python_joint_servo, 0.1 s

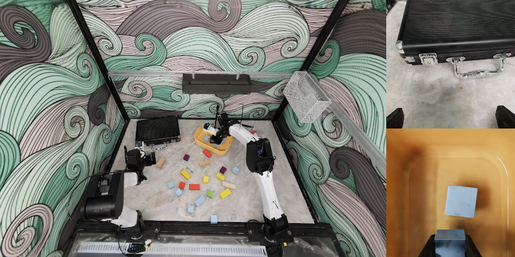R joints 19 143 119 -45 -18 -38, 517 -73 38, 24 41 -88, 87 -49 1, 27. L joints 7 88 25 30 3 -2, 377 335 78, 85 4 -53, 8 -100 5, 93. Camera -116 45 886, 66 1 -76, 2 -100 0
right.servo_j([0.330, 2.497, 2.085, -0.793, -0.322, -0.664])
right.gripper.move(0.027)
left.servo_j([0.118, 1.533, 0.432, 0.527, 0.048, -0.031])
left.gripper.move(0.093)

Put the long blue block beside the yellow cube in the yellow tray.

right.servo_j([0.327, 2.497, 2.081, -0.776, -0.341, -0.650])
right.gripper.move(0.000)
